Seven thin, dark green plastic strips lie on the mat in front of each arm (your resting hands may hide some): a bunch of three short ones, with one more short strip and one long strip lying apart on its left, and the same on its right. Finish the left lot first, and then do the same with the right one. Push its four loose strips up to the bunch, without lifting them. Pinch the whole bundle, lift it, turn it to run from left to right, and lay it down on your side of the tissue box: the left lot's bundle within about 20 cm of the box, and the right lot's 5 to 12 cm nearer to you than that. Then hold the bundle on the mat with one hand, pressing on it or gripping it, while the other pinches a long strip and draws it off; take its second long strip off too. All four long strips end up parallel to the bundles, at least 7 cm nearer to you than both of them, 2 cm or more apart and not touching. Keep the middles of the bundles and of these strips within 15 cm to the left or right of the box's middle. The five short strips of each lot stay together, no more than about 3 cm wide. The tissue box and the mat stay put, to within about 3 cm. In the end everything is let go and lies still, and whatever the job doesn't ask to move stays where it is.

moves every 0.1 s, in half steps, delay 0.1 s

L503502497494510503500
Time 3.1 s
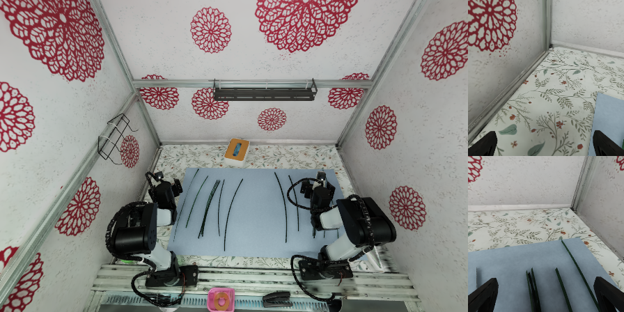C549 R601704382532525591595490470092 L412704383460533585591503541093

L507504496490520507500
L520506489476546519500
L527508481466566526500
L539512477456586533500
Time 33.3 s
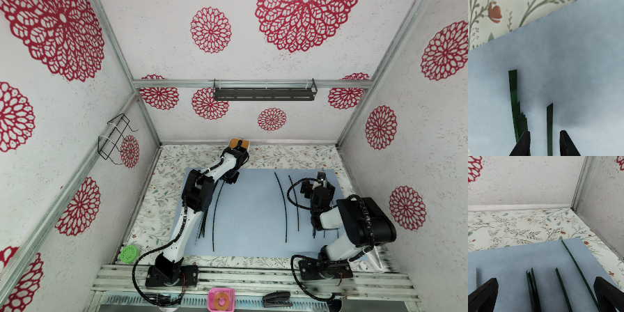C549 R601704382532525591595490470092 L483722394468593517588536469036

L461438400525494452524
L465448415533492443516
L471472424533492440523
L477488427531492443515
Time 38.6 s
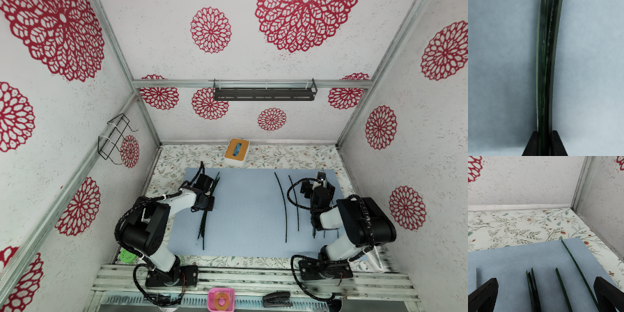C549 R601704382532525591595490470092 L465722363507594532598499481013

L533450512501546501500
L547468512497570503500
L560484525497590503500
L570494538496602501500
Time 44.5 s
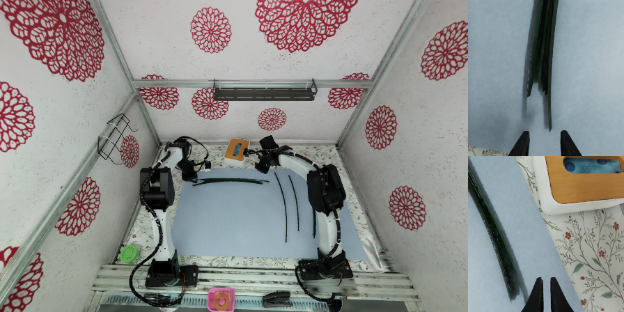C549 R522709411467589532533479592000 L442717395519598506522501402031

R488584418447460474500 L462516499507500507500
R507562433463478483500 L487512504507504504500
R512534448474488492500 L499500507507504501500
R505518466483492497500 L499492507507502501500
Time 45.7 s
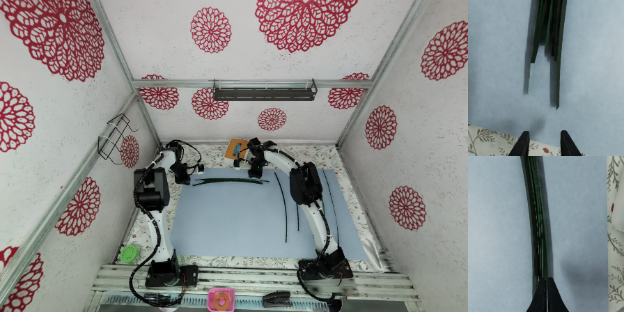C549 R521720401473596507515497599000 L437720395516598509523505403031

R499504499
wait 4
R499498504
R499502499
R499508496499500499500
R500508494
R500512494
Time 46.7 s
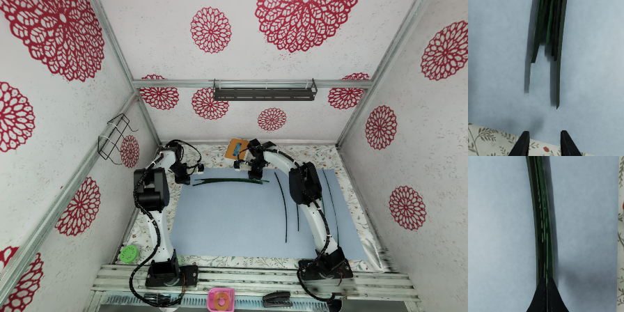C549 R521721400474596504514499599000 L437720395516598509522505403031

R500514494497500497500
R500518494
R501518496
R501516496497502497500
R500514497
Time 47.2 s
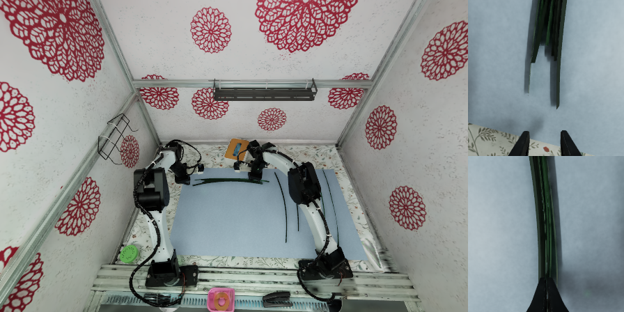C549 R521723399475597503514501599000 L437720395516598509522505403031

R501516499
R501516499497502497500
R501514499
R501516496
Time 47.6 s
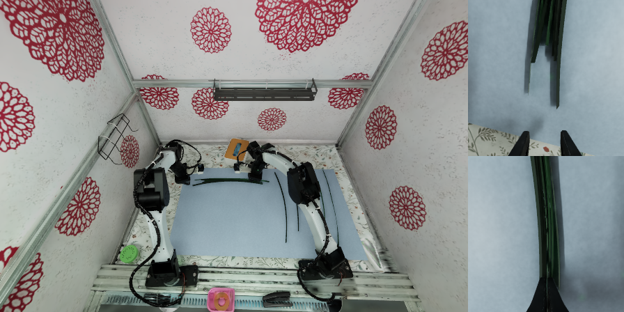C549 R521725399475597502514502599000 L437720395516598509522505403031

R501520496497502497500
R503524494
R500500500500500500500
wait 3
L513502498
L524504498497498500500
L538508495
L544510495496496499500
L538510495494494497500
L523508500496492499500
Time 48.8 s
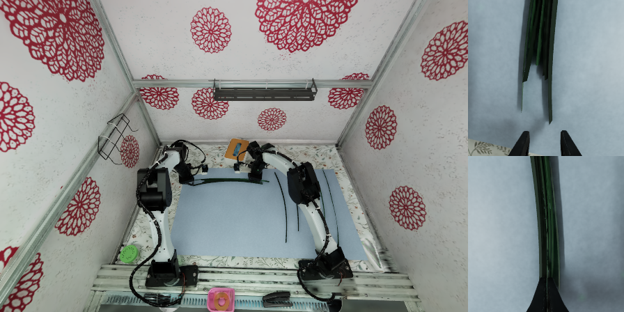C549 R521725399475597502514502599000 L443720394516598507521504402031

L511514500496492499500
L507520501494494500500
L507526501493494499500
L507528501493496499500
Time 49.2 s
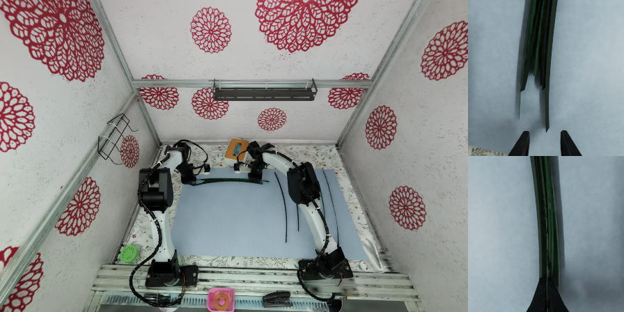C549 R521725399475597502514502599000 L445721394516598507522503403031

L506526503493496499500
L504522504
L503520506
L504516507
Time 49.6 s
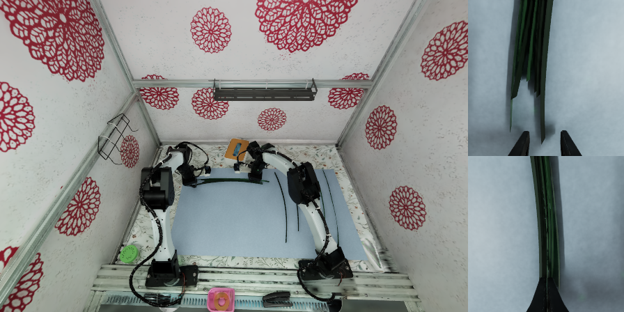C549 R521725399475597502514502599000 L445724393516599503523499403031

L504512507
L503512508
L504512507
L504512507
L504512507
L503510508
L501504507
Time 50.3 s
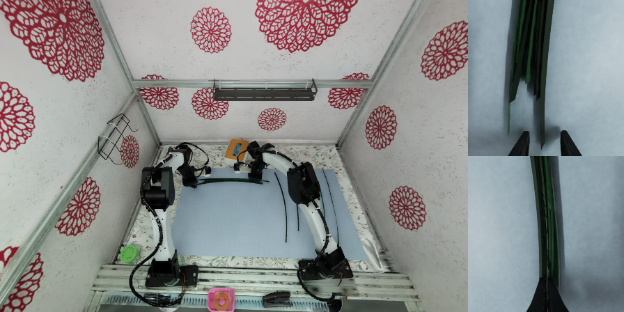C549 R521725399475597502514502599000 L446726393516599502524498403031

L501498507
L501494507
L503494506
L503496503
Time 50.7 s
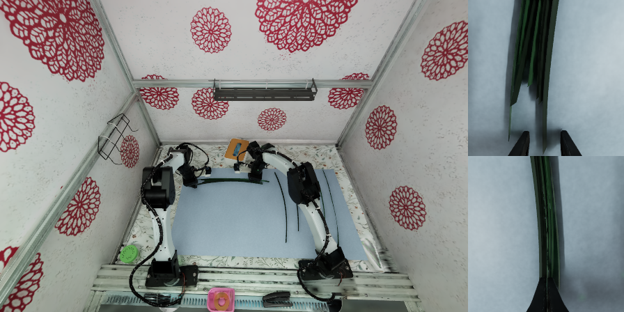C549 R521725399475597502514502599000 L446726394516599503524499403031

L503498500
hold
L501500499499500499470
L501500499497500500470
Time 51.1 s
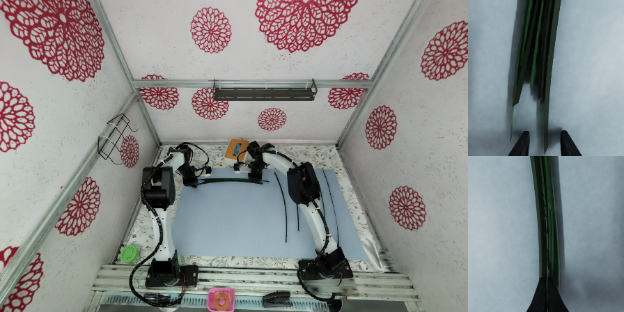C549 R521725399475597502514502599000 L446726394516599503524499403012

L500500500497500500490
hold
L500504492
L500504492
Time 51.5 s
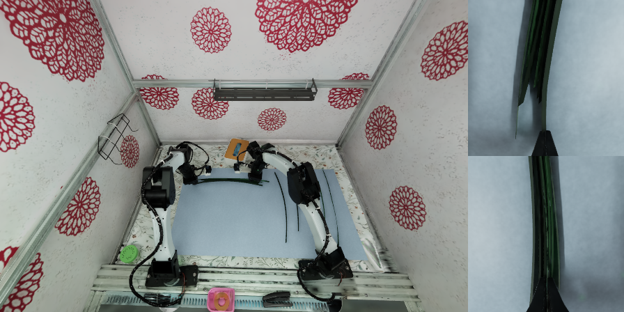C549 R521725399475597502514502599000 L446726395516599503524499403000

L490496493
L479492493
L453488490
L432486489
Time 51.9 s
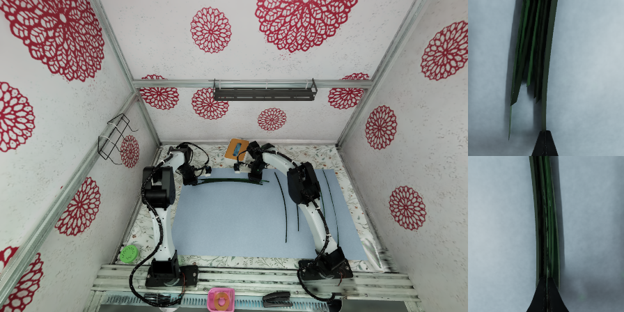C549 R521725399475597502514502599000 L445726394516599501524497403000

L411486488
L405484485
L411486482504506501500
L416486482504508501500
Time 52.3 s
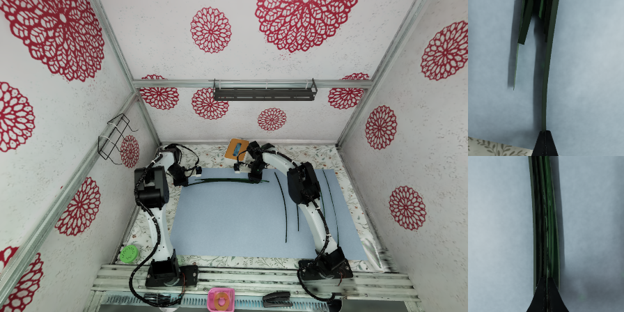C549 R521725399475597502514502599000 L430726392517599501528496404000

L435460467504510501500
L452436452504510501500
L475430414504510501500
L492432383504510501500
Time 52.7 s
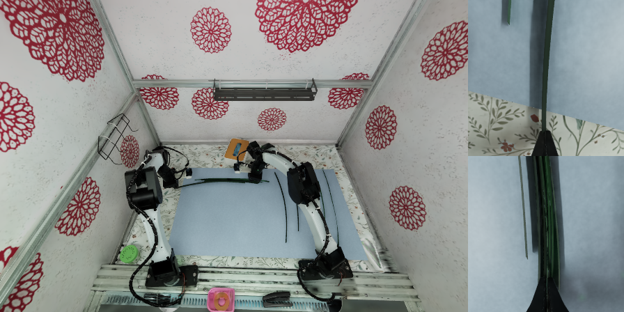C549 R521725399475597502514502599000 L422723388517599501527496404000

L504454356504510501500
L509472357506510503500
L517486360509510503500
L523490365510508504500
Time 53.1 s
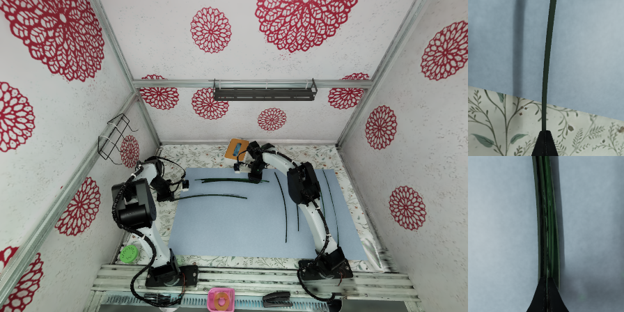C549 R521725399475597502514502599000 L424717360518598497524493403000

L531490365511508506500
L538490364511508506500
L547498367509508506500
L554506365507506504500
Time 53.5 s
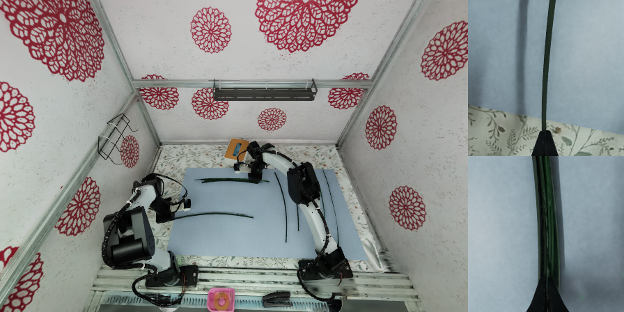C549 R521725399475597502514502599000 L431716337517599501522497402000

L547520392503506503500
L536532415
L517540455
L505546477
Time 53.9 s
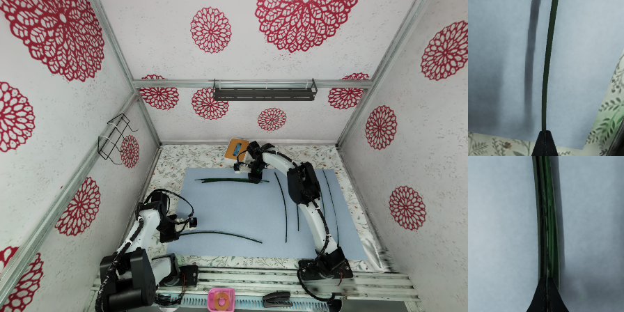C549 R521725399475597502514502599000 L438719322517599501518498402000

L499538499
L497532506506498503500
L496518507507498504500
L497512506507500504500
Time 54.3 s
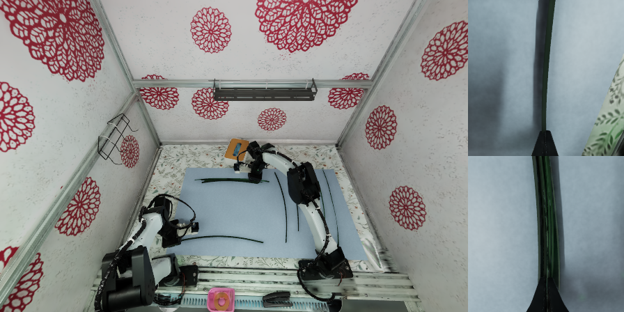C549 R521725399475597502514502599000 L439724320517599499519496402000

L496506504504500504500
L496506501
L496506499
L496506499
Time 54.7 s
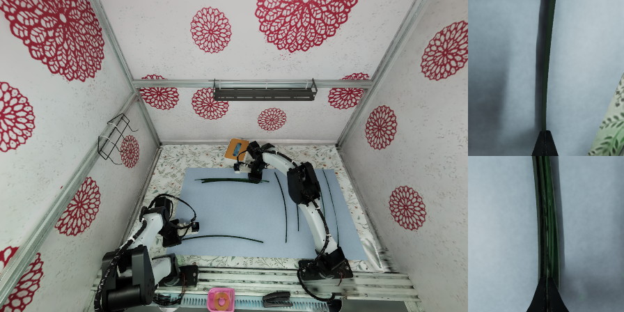C549 R521725399475597502514502599000 L439725321517599500519497402000

L494504497
L496502499
L496500501
hold
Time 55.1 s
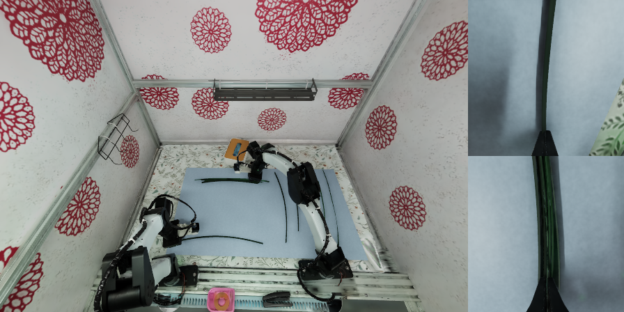C549 R521725399475597502514502599000 L438725321516599501519498402000

hold
hold
L499500499500498500500
L499500499500496500500
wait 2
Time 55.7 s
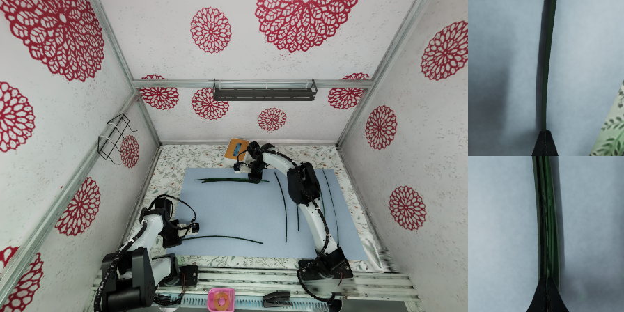C549 R521725399475597502514502599000 L438725321516599502519498402000

L499500499500498500522
L499500499500498500522
L500500500500498500515
hold
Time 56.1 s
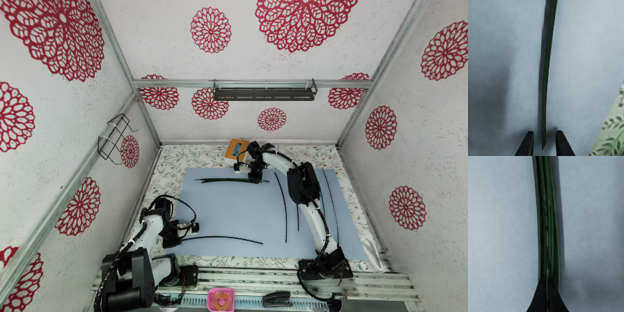C549 R521725399475597502514502599000 L438726321515599502520499402022

hold
hold
L501482501506500500500
L501462501513502501500
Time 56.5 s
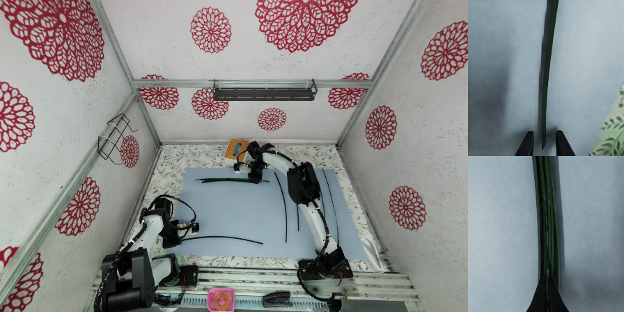C549 R521725399475597502514502599000 L438725321515599502521499402022

L504452521511502500500
L507450538
L513460589499504499500
L518474627494504497500
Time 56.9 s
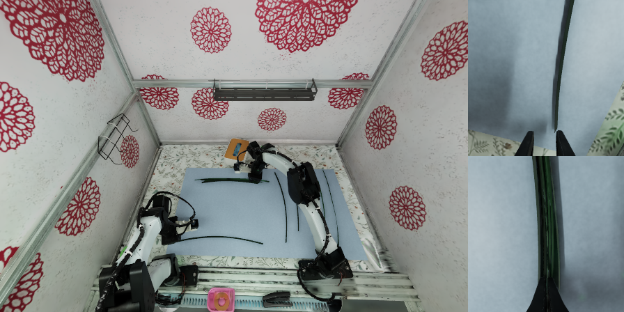C549 R521725399475597502514502599000 L438718327514599508520505402022

L521484664497504497507
L520488685503502497507
L523486694507504499507
L526488691506504497500
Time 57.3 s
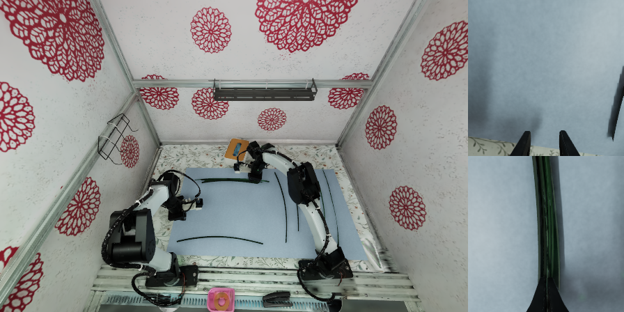C549 R521725399475597502514502599000 L441717354515599502517500401030

L527494684503506497505
L525494674497506497500
L527500661494506497500
L527506650491506497500
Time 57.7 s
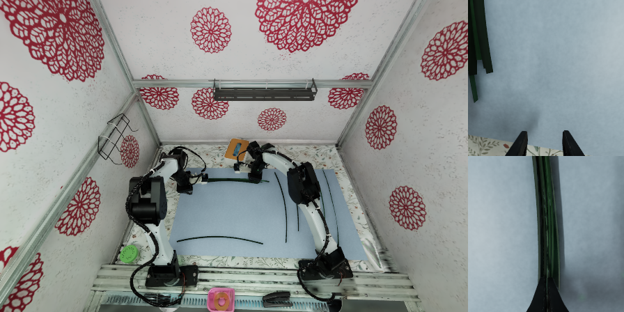C549 R521725399475597502514502599000 L444716383515599506514504401034

L523524602487506496500
L519536561486504497500
L514546511483504497500
L513548493487504496500
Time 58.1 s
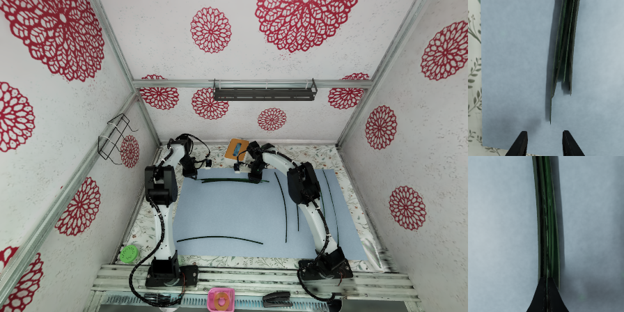C549 R521725399475597502514502599000 L446720404515599505512503401034

L513540490491502497492
L513536493494502497492
L511530497496502496495
L511526500
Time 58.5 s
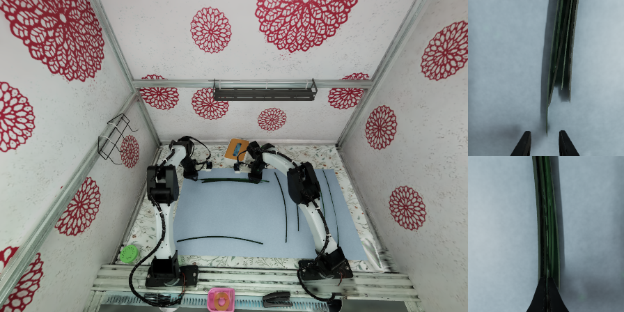C549 R521725399475597502514502599000 L446723403515599502512501401028

L510524499
L511522497
L511522497
L510522496496502496500
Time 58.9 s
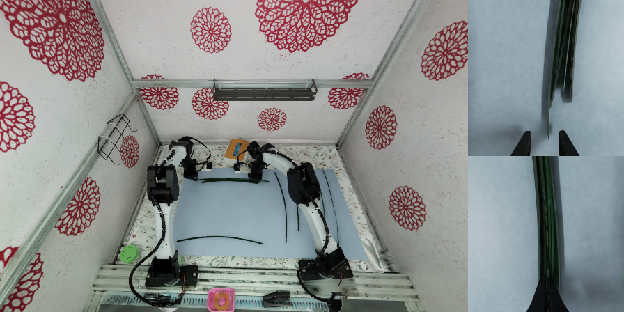C549 R521725399475597502514502599000 L446724403515599503512501401027

L510518496
L507510499
L506502500
hold
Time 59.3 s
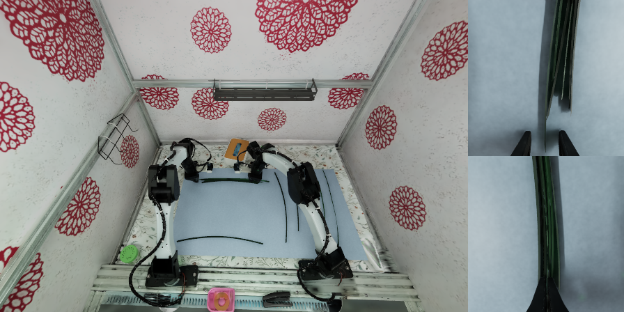C549 R521725399475597502514502599000 L447726402517599501512499401027

hold
hold
hold
L499498501501502501474
L500498500501502501474
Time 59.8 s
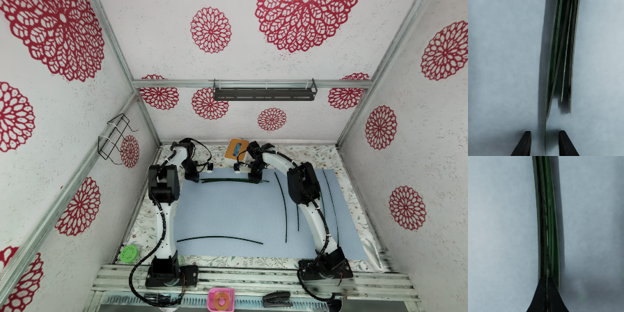C549 R521725399475597502514502599000 L448726402517599501512499401019

L499498501501500501491
hold
hold
hold
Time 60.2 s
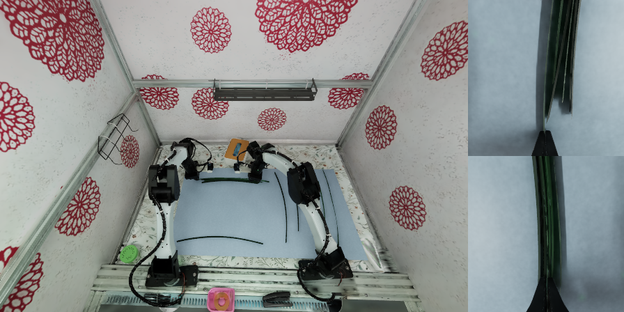C549 R521725399475597502514502599000 L448726403517599501512499401000

L489496500
L479492502
L453492505501500501500
L434494508504500501500
L408492511
L400492514507500501500
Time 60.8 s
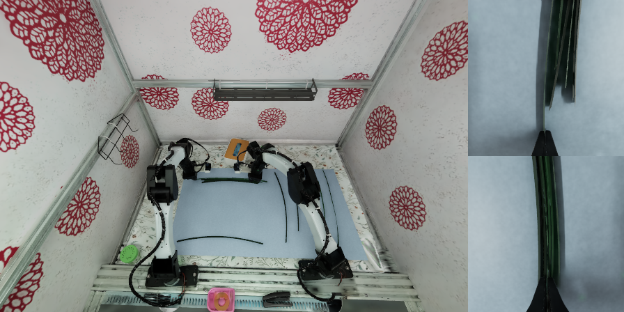C549 R521725399475597502514502599000 L443726403517599502511500401000

L400494516507502501500
L407498515506504500500
L414498513504504501500
L417500508503504500500
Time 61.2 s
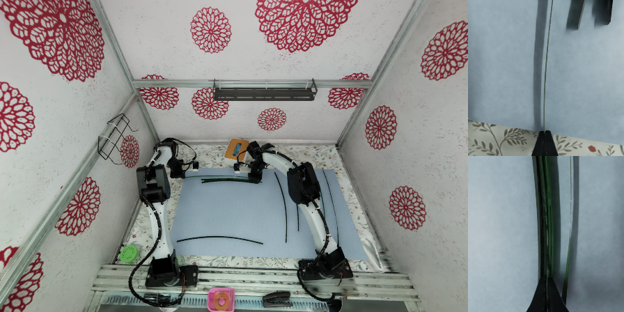C549 R521725399475597502514502599000 L427726406516598506513504401000

L435474503
L452450503
L474438480
L490440456
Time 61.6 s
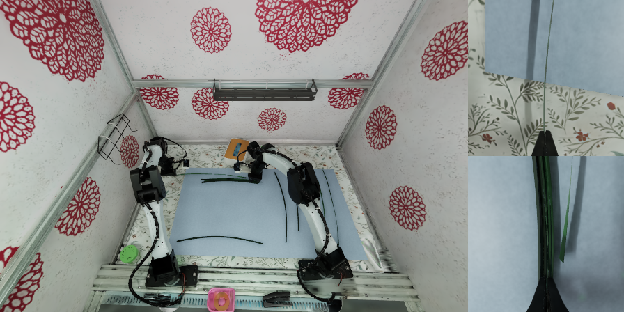C549 R521725399475597502514502599000 L415720409515598510512508401000

L501458400491502497500
L505452370
L507448356504500501500
L503452368513500504500
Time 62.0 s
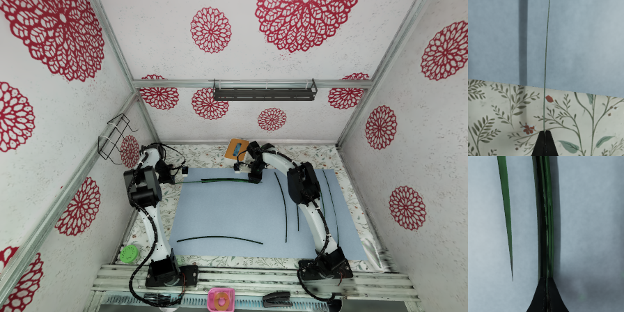C549 R521725399475597502514502599000 L418719386519598498511496401000

L513468373514500506500
L523482368511500506500
L536486367509500506500
L541484367507498507500
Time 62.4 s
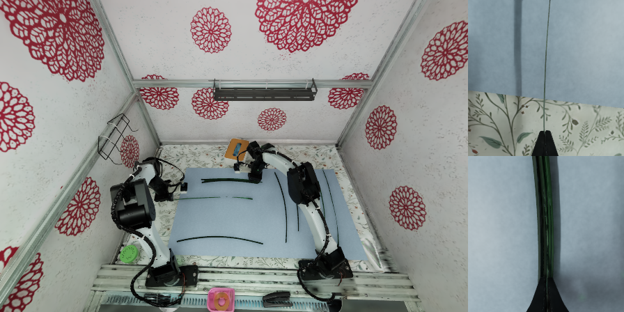C549 R521725399475597502514502599000 L423717363519598499511497401000

L551490368507498507500
L561498367504498507500
L551516396503496506500
L536528429501494504500
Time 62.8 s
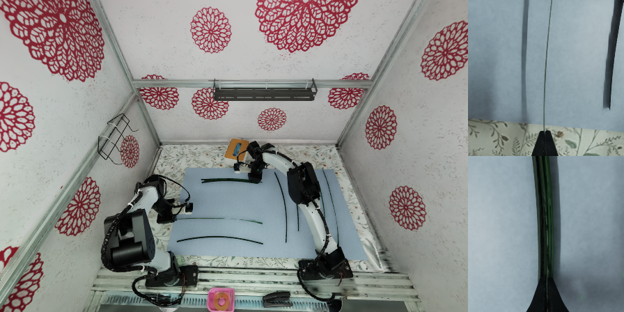C549 R521725399475597502514502599000 L433717339517599500508498400000

L512538470501490504500
L501542496504492504500
L494534511507492504500
L493528513507494504500
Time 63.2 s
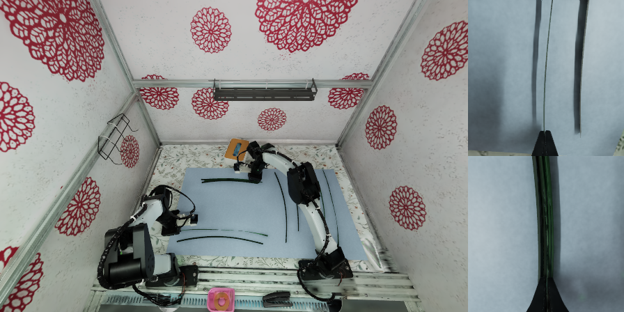C549 R521725399475597502514502599000 L437724331517599499510497400000

L493516513504496504500
L493506510504496504500
L494500509
L494498506
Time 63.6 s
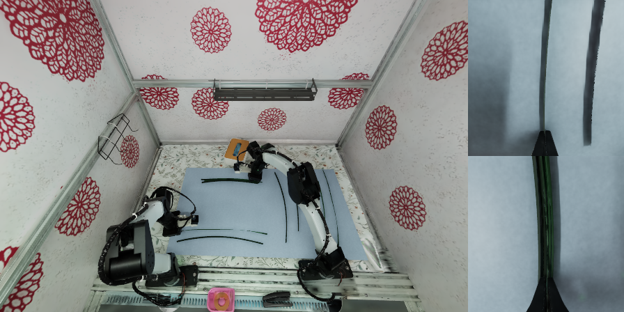C549 R521725399475597502514502599000 L437726332517599501510499400000

L494498503
L494498503
L493498501
L493498501
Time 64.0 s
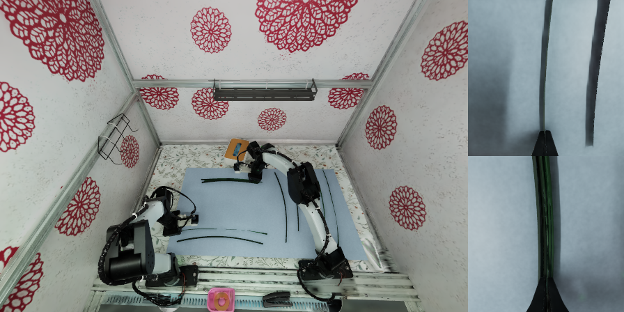C549 R521725399475597502514502599000 L437726332517599501511499401000

L493498501
L496498501
L496498501
L496498501
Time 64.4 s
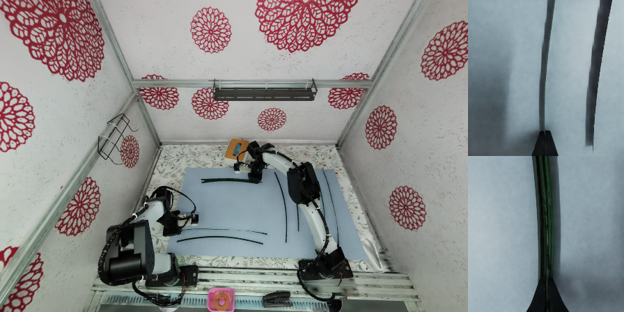C549 R521725399475597502514502599000 L436726332516599501512499401000

hold
hold
hold
hold
